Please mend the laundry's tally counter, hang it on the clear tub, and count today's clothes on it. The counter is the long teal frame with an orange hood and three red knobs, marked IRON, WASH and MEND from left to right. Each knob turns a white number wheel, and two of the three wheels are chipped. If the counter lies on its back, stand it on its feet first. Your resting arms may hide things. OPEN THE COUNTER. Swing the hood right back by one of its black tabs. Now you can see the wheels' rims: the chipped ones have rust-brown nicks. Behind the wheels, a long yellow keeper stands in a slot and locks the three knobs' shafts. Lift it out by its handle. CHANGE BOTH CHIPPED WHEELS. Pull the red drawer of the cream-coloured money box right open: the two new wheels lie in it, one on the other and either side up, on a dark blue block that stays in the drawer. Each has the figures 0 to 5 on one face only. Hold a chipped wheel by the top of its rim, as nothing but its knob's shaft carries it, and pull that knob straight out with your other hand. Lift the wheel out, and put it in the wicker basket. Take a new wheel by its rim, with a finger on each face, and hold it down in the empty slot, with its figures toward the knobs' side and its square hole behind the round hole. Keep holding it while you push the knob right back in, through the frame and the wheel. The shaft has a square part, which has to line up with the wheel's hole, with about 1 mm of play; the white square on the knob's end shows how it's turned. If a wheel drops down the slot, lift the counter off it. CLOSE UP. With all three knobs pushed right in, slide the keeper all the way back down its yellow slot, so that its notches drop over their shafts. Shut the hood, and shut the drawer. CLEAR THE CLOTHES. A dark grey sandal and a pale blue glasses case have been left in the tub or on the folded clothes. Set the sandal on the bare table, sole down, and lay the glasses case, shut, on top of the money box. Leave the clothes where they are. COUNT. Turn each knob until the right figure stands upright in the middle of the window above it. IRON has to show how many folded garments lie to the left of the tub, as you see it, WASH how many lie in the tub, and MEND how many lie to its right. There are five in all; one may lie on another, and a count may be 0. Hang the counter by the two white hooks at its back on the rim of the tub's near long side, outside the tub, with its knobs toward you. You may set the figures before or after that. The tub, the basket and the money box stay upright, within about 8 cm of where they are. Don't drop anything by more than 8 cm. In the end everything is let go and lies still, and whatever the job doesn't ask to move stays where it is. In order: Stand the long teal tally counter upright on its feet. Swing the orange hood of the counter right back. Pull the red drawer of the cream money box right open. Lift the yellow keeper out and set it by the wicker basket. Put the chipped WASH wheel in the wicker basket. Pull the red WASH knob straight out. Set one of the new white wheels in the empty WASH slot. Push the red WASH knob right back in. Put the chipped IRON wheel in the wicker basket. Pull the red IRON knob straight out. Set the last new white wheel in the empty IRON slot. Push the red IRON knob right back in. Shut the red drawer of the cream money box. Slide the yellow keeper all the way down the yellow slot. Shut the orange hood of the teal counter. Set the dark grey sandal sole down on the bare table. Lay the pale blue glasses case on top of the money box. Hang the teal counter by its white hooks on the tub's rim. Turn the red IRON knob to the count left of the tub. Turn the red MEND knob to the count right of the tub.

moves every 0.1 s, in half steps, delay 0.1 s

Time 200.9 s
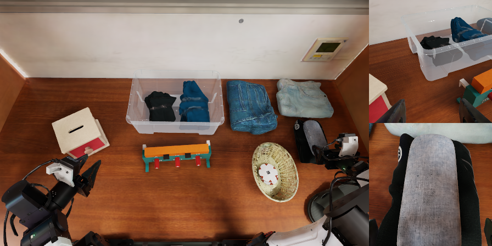C562 R640684326496562579600499506088 L432651302540527588591499459045

R493544502492506505500
R491542497491506507500
R495536496492508504500
R500532500495508502500
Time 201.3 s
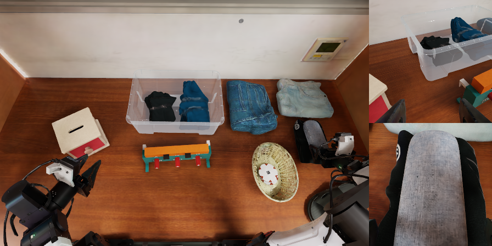C562 R639687328496562579600499506088 L432651302540527588591499459045

R498534499492508504500
R494540498492508505500
R498534495492508504500
R497526490492508504500
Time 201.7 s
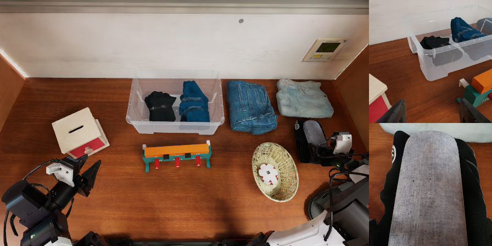C562 R640688330497562579600499505088 L432651302540527588591499459045

R496524488492506504500
R498524489494506504500
R496524488494506504500
R496524488494506504500
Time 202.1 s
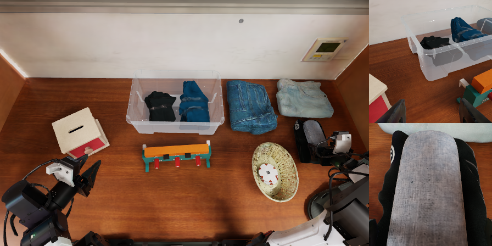C562 R640689330497562578600499505088 L432651302540527588591499459045

R496520488494506504500
R499514491495504502500
R501506496
R501504498
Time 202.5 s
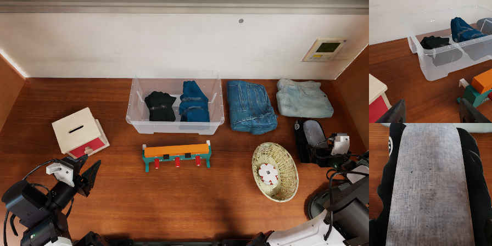C562 R639691329498564577600500502088 L432651302540527588591499459045

hold
hold
hold
hold
R500500500500500500464
